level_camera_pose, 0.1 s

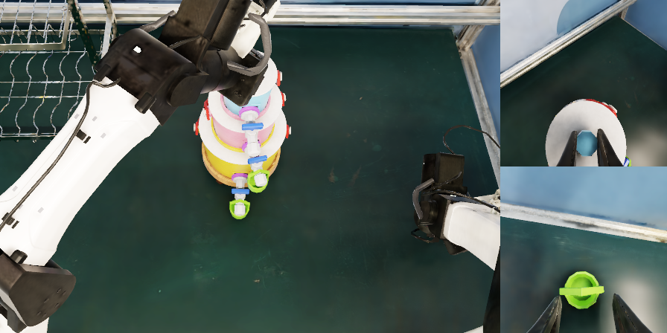R 455 828 282, 69 70 16, 24 -2 -97, 51. L 26 556 433, 43 68 59, 79 3 -61, 19. Camera 866, 4 90 43, 100 -5 0
R614707321569570516524498403051 L506639358543568559579503439019

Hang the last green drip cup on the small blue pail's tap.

R614709322568571519527500404052 L506639358544566560579503438007
